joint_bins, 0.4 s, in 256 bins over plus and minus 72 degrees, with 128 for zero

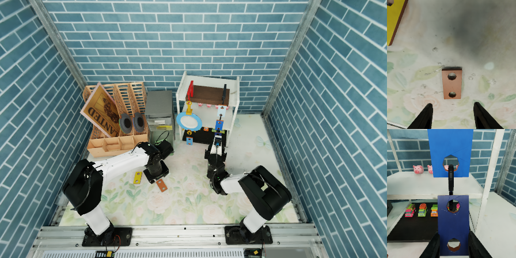R joints 34 93 27 61 45 3, 383 -190 167, 98 -19 -6, -19 -98 1, 34. L joints -40 101 72 -61 0 -75, 239 102 68, 0 0 -100, 57 -82 0, 51. Camera -128 -60 894, 64 -1 -77, -1 -100 1

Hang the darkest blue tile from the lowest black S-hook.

126 132 129 132 126 127 78 128 128 128 128 128 128 141
